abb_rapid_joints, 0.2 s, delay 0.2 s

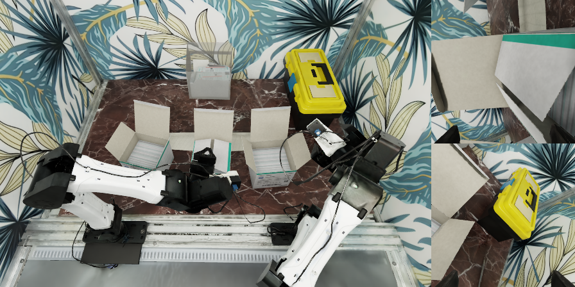R joints -40 26 52 -56 -35 -69, 188 -335 294, 91 -1 -42, 32 -64 70, 80. L joints -84 85 52 -26 -63 37, 181 6 173, 90 -15 -40, -38 12 -92, 79. Camera -200 -34 832, 56 2 -83, 1 -100 -1
T_ROB_R: MoveAbsJ [-40.0,26.0,51.9,-56.5,-34.8,-69.3], vmax, fine, tool0;
T_ROB_R: g_MoveTo 80.0;
T_ROB_L: MoveAbsJ [-84.3,84.8,51.8,-26.2,-62.7,36.8], vmax, fine, tool0;
T_ROB_L: g_MoveTo 78.9;

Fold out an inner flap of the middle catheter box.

T_ROB_R: g_MoveTo 80.3;
T_ROB_L: MoveAbsJ [-79.8,73.7,50.4,-30.1,-58.1,44.8], vmax, fine, tool0;
T_ROB_L: g_MoveTo 79.8;
